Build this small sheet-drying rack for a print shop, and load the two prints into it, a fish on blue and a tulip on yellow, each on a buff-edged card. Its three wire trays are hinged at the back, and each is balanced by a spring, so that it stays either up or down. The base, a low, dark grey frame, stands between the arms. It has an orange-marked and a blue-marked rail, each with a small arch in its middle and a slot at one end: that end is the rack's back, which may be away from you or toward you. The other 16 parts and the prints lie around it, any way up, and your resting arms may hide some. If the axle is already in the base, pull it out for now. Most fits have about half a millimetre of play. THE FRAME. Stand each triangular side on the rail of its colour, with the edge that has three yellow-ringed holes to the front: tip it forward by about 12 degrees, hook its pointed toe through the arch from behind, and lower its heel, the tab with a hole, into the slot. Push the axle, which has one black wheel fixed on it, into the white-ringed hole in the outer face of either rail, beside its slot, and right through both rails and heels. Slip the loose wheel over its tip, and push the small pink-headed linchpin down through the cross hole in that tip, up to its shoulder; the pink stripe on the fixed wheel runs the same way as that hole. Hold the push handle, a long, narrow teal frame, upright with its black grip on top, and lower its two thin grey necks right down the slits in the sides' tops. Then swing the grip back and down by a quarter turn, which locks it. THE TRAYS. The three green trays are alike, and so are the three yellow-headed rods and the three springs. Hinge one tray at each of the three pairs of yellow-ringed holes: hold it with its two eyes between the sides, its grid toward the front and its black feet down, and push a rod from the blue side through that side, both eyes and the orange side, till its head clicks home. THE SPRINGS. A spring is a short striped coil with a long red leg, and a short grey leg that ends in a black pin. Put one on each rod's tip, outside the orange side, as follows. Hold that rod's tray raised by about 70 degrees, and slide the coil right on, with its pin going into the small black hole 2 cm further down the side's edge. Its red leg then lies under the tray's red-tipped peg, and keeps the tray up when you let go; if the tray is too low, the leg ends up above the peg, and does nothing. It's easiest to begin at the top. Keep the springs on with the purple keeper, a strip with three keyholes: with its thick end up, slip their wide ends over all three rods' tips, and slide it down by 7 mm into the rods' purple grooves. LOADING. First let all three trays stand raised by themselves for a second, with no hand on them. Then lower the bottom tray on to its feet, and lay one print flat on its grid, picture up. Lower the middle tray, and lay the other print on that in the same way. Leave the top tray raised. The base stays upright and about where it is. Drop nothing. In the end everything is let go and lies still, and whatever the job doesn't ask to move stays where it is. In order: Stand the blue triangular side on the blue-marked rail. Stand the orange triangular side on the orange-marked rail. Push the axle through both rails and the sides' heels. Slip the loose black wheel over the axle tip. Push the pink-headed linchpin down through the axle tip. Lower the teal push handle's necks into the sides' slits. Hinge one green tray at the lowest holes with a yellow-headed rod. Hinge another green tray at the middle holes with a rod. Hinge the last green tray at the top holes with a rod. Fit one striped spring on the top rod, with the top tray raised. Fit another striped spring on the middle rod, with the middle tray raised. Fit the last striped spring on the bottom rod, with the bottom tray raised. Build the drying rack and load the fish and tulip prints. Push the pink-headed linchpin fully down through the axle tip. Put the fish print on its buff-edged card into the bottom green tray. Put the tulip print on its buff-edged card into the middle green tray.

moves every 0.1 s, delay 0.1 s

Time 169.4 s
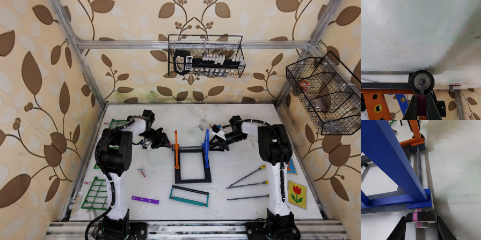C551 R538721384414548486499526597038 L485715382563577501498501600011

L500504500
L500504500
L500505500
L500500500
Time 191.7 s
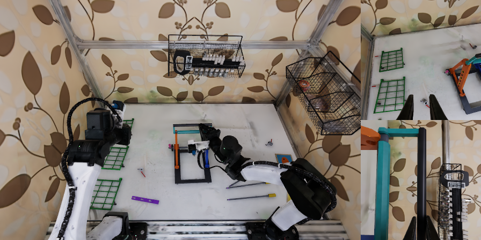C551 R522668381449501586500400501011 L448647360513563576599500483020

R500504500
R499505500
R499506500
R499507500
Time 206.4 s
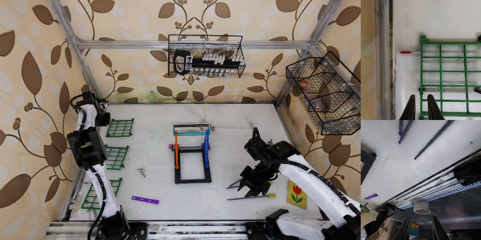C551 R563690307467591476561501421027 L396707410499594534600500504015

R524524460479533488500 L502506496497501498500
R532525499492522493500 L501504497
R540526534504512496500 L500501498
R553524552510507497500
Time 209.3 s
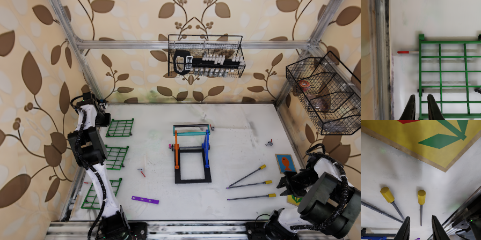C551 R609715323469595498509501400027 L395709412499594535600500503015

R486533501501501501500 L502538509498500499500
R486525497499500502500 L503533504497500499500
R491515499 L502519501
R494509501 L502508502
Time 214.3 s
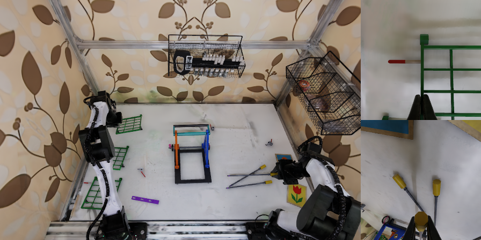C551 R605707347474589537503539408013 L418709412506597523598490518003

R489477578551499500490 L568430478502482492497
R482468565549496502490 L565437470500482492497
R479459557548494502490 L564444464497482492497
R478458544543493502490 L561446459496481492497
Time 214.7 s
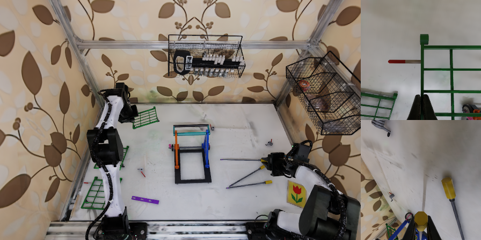C551 R598708362468569565500568427013 L441693406509597523594484531003

R478460532539493501490 L562447456496481492497
R484471523531494499490 L558447449496481493497
R489481516525496498490 L555446445496481493497
R495493512517497497490 L549448440496480493497
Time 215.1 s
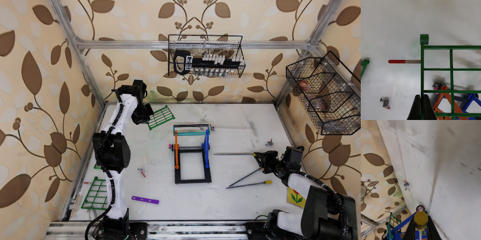C551 R591706366461553575500582443013 L463682394513597518587480544003

R497504507511498497490 L546450437496480494497
R499502505508499498490 L540454434496480495497
R499496504507499498490 L536455435498481496497
R501489506509499497490 L534464441503488499497
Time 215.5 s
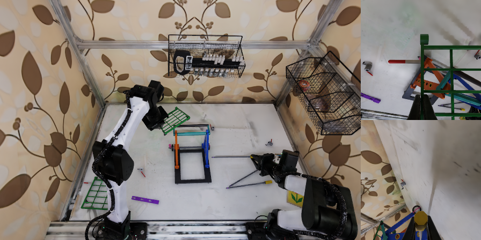C551 R589712365460554574499581441013 L480671376515598516580478557003

R502487507510499497490 L533472446509494503497
R502487507510499497490 L533495453516507510497
R502487507510499497490 L535512462522516515497
R502487507509499497490 L530526463525521516497
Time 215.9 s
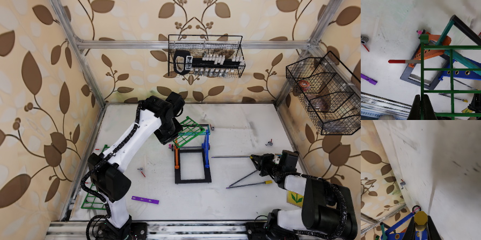C551 R589711365460553574500581442013 L494672356507598520586484548003

R502488507509499497490 L527529465527523515497
R502488507509500497490 L519529462528524512497
R502489506508500497490 L515526461528526509497
R502490506506500497490 L508524478522521504497
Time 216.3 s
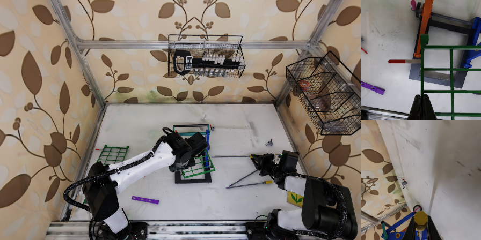C551 R589711366460551576500583445013 L501690336496594535599498516003

R502491505505500498490 L505523496516515501497
R502493504503500498490 L498516515510505500497
R501495503 L492512520506500501497
R501498501 L494501519505499500497
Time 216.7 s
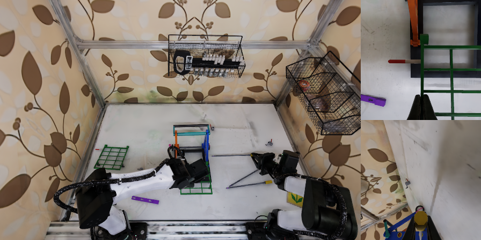C551 R589709367460548578502585448013 L500701333497592540600502504003

L496498514505499500497
L499495508505500500497
L499494507505500500497
L498493506504500501497
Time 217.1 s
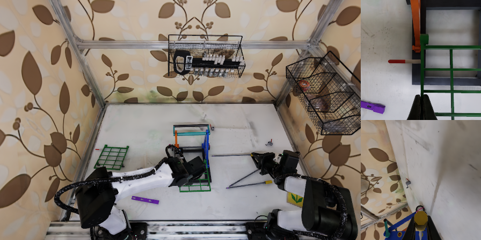C551 R589709367461548578502585448013 L499702335497591541600501505003

L498493506504500501497
L498493505504500501497
L499494504
L500495503
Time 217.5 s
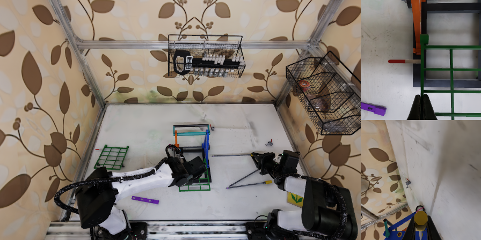C551 R589708367461548578502586448013 L498701336495590543600503505003

L501495501
L501496501
L501496500
L501496500
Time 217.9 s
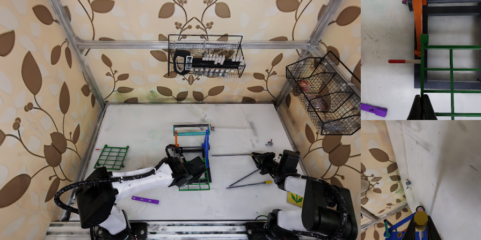C551 R590708367461549578502585448013 L498701336495590544600503505004

L501497500
L501497500
hold
hold
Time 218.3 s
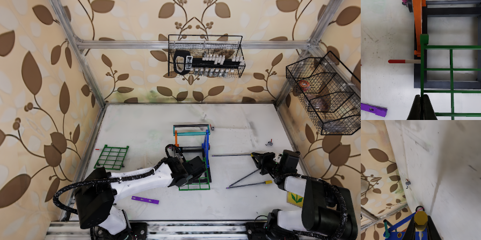C551 R590709367461549578502585448013 L498700336496590544600502505004

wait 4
R500498504503501500490 L504503503500501498497
R500496509505502499490 L508505507501501496497
R499497510505502499490 L509510511502501495497
R497502510504502500490 L508516514502501495497
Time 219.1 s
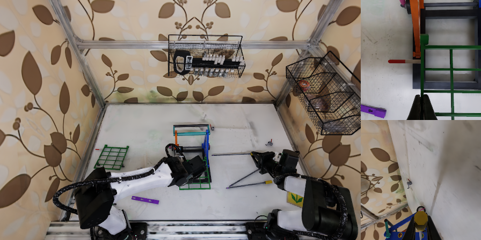C551 R589707369461547579503587451013 L499700338498589546600500504004

R497507506 L504522514
R496509504500501501490 L501525513499501500497
R497508500 L501526513
R498508497498501502490 L500526513497501501497
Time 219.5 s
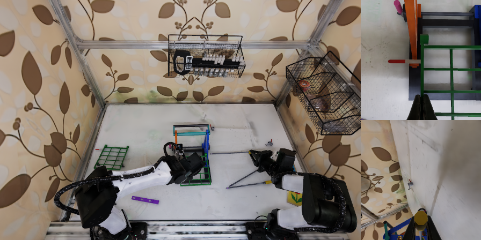C551 R587709370461546580504587451013 L500703343500588548600498505004

R499507497 L498524510496501501497
R500508496 L494524508496499502497
R500508496 L494523507497497503497
R500507496 L494522505497497503497
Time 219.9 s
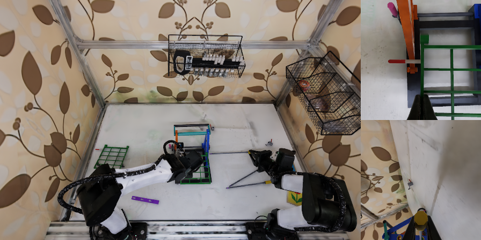C551 R587709371461546580504587451013 L500704345502588547600497501003

R500507496 L494521504497496503497
R500507496 L493520503497496502497
R500507496 L493520503497496502497
R500505497 L493519503497496502497
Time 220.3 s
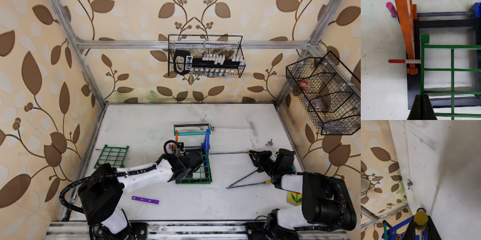C551 R587710370461547579503587450013 L500704345501588547600498501003

L493519503497496502497
L493519503498496502497
L493519503498496503497
L493519503498496503497
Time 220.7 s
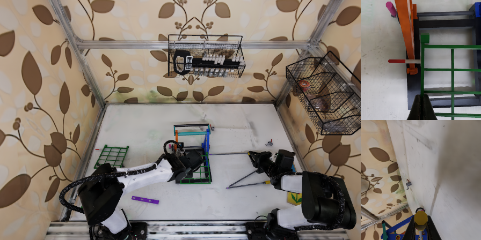C551 R587710370461546580502587450013 L500705345502588547600498501003

L493519503498496503497
L493518502498497502497
L492516502498497502497
L492515501498497503497
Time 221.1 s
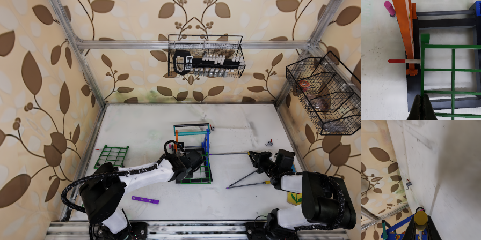C551 R587710370461546580502587450013 L501706345502588547600497502003

L492515501498497503497
L491515501498497503497
L492514500498497503497
L491512500497497503497
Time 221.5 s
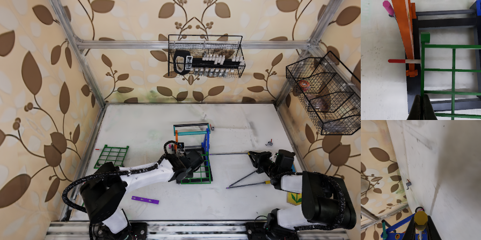C551 R587710370461546580502587450013 L501706346502588547600497502003

L491512499497497503497
L491512499497497503497
L491511499498497503497
L491511499498497503497
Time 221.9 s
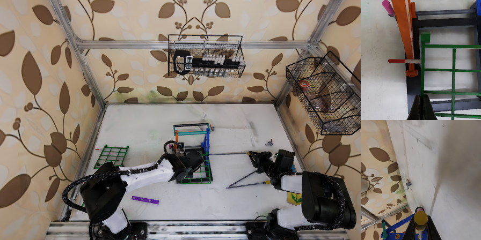C551 R587710370461547580502587450013 L501706346502588547600497502004

R501501501 L488512496495496505497
R501501502 L486512493492495507497
R501500504 L486510494491493508497
R501498506501498499490 L487508494490493508497
R502496508 L489506497492493507497
R503494509 L492505500494494505497
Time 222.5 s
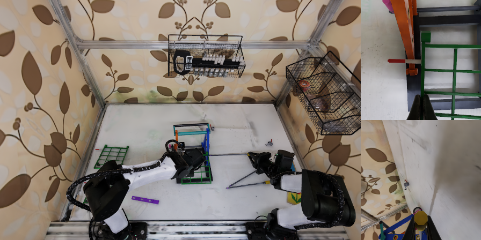C551 R587713369461549578502585448013 L501706346499591542600500504004

R503492509503499499490 L491506500495494504497
R502492508503499499490 L491507500496495503497
R502493507 L491507499497495503497
R502492507 L491507499497495503497
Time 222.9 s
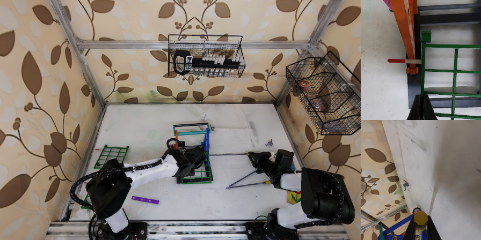C551 R587712370461549578502585448013 L501706346498591540600500505004

R502492507503499499490 L491507499497495503497
R501493506 L491507500497495503497
R500496502 L491507500498495503497
L491507500498495504497
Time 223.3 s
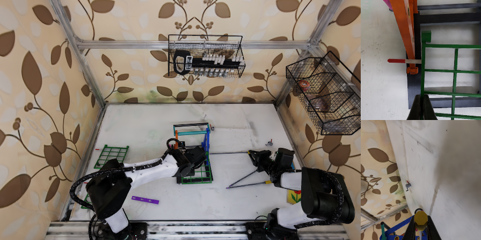C551 R587711372461547579503587450013 L501706346498592540600500505004

L491507500498495504497
L491507500498495504497
L490507500498495503497
L490507500498495503497
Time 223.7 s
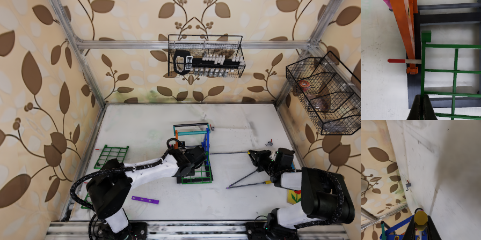C551 R587711372460547579503587450013 L501706345498592540600500506004

L490506496498495504497
L489504493497495504497
L489502490497495505497
L490499488498495505497
L491496486498496504497
L492494485499497504497
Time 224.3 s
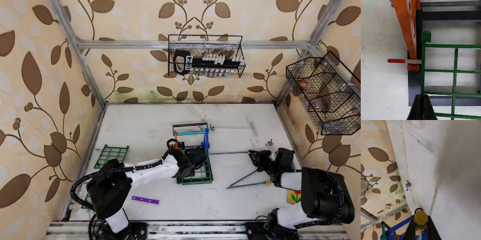C551 R587711372460547579503587450013 L501706343495592538600501509004

L493491486500499503497
L496488487
L499486489
L500485489501502501497
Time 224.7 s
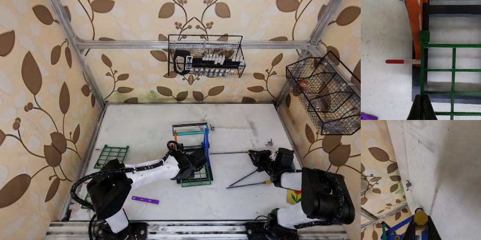C551 R587711372460547579503587450013 L500706342493593537599503511004

L500485491
L504485494502503498497
L506485495502503497497
L507485496502503497497
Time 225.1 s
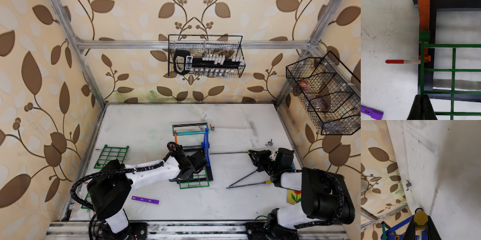C551 R587711372460547579503587450013 L498706340489593536599507512004

L507485496502503497497
L507485496502504497497
L506487497502503497497
L504492499502502498497
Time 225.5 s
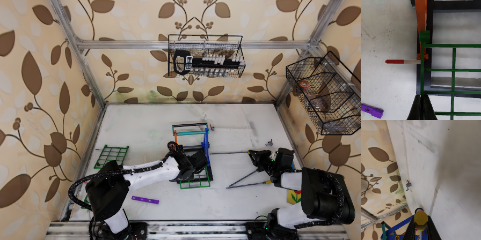C551 R587711372460547579503587450013 L499703339492592538599504511004

L501498499
hold
hold
hold
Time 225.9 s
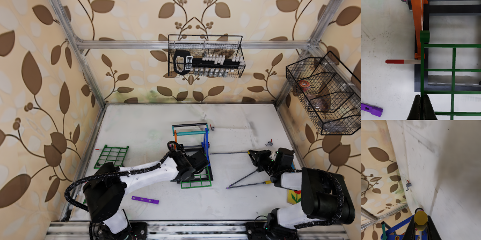C551 R587711372460547579503587450013 L499702339493592539599503510004

hold
hold
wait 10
R498513491488499501490 L503502501498500498497
R495525483476498502490 L504504501496501497497
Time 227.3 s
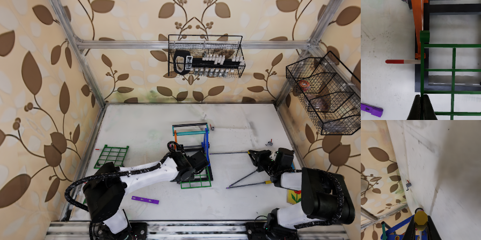C551 R587711371460548578503586449013 L499703339493592539599503510004

R496520486472497501490 L505506502494501496497
R498513491472496500490 L506509501492501496497
R499500502481497498490 L504510502493500497497
R500492511490497497490 L503510502494499498497
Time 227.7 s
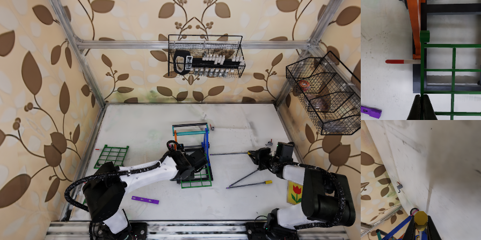C551 R588710373459562567504575433013 L500703340495593536600501509004

R499500505494498498490 L504508500495499498497
R496507499494498499490 L504507500495499498497
R495513494494498500490 L504506499496500498497
R495513494494499500490 L503506499496500499497
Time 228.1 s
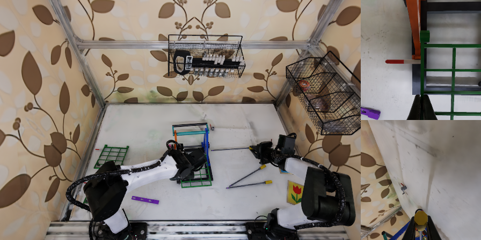C551 R589708375459564566505573432013 L500704340496593535600501509004

R495510496496499500490 L503505499496500499497
R496509497496499499490 L503505499496499499497
R496508497497499500490 L502504499497499499497
R498506498 L503502500
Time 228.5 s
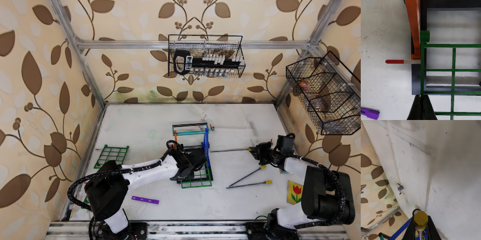C551 R588710374459566563506571430013 L500706340496594533600501509004

R500502499 L503499501
L502498501
L502498502
L502498502
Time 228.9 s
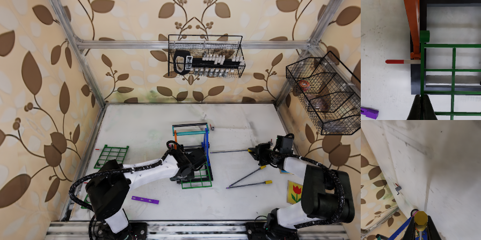C551 R588710374459566563506571430013 L501706340496595532600501509004

L501498501
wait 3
L500501502
L500502504
L499503505
L499503506
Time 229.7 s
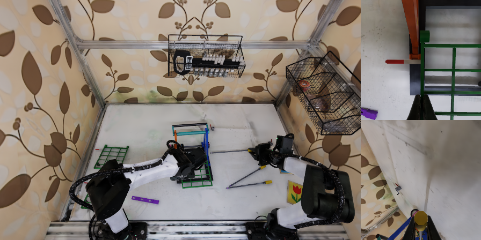C551 R588710374459566563506571430013 L501706341496595532599500510004

L500503506
L500504506
L500505506
L500504506
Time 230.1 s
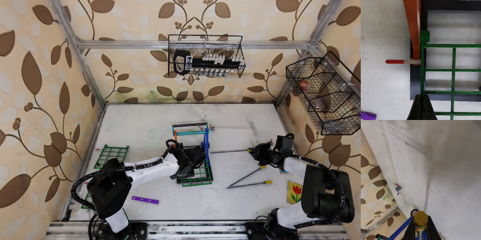C551 R588710374459566563506571430013 L500707343496595532599500512004

L501504506
L501505506
L501504505
L501504506
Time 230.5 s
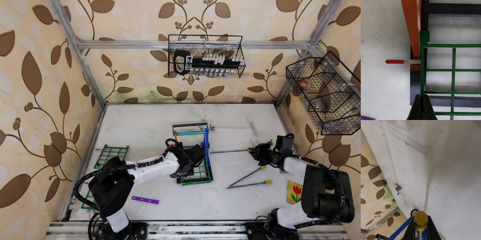C551 R588710374459566563506571430013 L500708345496595532599500512004

L500504506
L500504505
L501503503
L501502500
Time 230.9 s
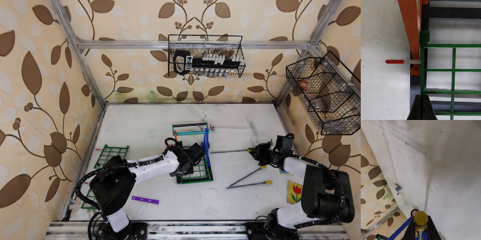C551 R588710374459566563506571430013 L500709346496594533599500512004

L501502499
hold
hold
hold
hold
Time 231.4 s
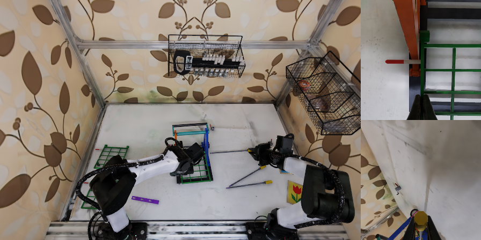C551 R588711374459566563506571430013 L500709346497594533599500510004

hold
hold
L499501499
hold
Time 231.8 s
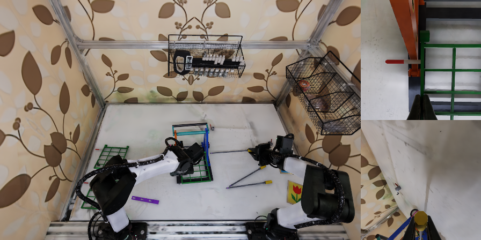C551 R588710374459566563506571430013 L500709346497595532600500510004

hold
L499501499
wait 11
L499501499
L498501499499500500497
L499501499
hold
hold
hold
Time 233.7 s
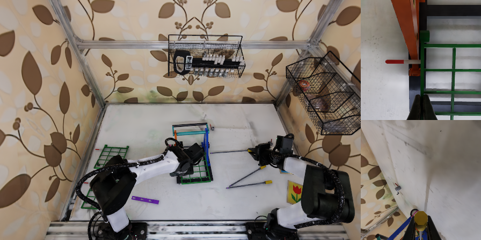C551 R588710374459566563506571430013 L500710346497595532600500510004

R498500501
R497500501
R496500501
R495500502
R495500502
R496500503
R496500503
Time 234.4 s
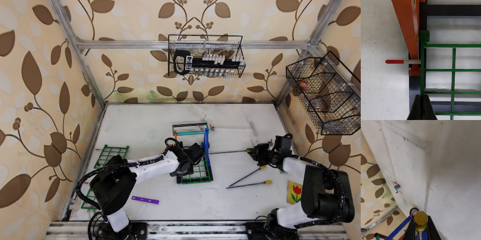C551 R586711374457566562507570429013 L500710346497595532599500510004

R496499503
R496499503
R496499502
R495499502
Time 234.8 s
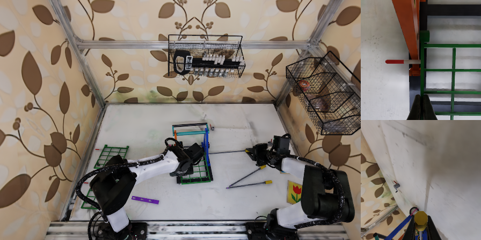C551 R584711374458566562507571429013 L500710346497595532600500510004

R495500502
R494500501
R495500501
R495499501
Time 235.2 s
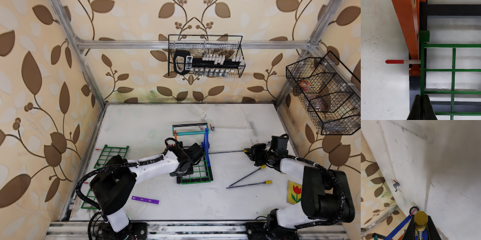C551 R582711374458566562507570429013 L500710346497595532600500510004

R495499502
R495499502
R495499501
R494499501
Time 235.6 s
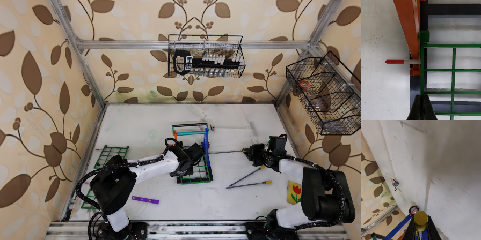C551 R581711374458566562507570429013 L500710346497595531600500510004

R494499501
R492499502
R491499501
R492499501
